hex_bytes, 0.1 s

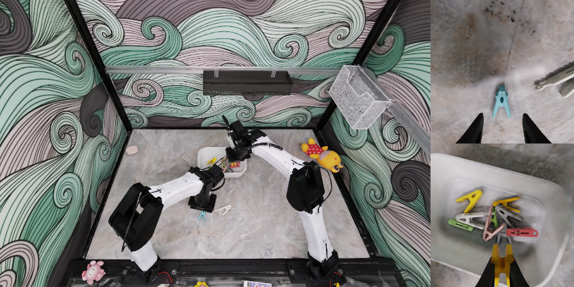R 88 765 562, -20 93 31, 95 11 29, 16. L -43 821 342, 0 100 1, 98 0 -22, 44. Camera 872, 1 76 65, 100 -1 0

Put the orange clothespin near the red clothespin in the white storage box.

8028057FF800800800FFF7FE8027FC80080080083F
